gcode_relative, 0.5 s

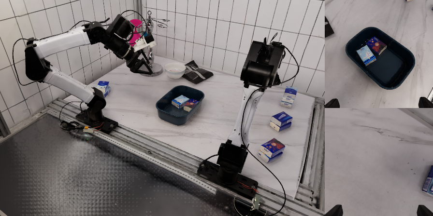R 505 -271 120, 55 15 -82, 45 -88 15, 80. L 176 135 247, 49 -58 -65, -76 -65 0, 88. Camera -589 -391 718, 69 41 -59, 52 -86 1

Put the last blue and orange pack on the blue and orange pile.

T1 G91 G1 X-36.4 Y56.7 Z-4.8 A-4.8 B6.1 C11.3 S81.3
T2 G91 G1 X0.0 Y0.0 Z0.0 A0.0 B0.0 C0.0 S89.2
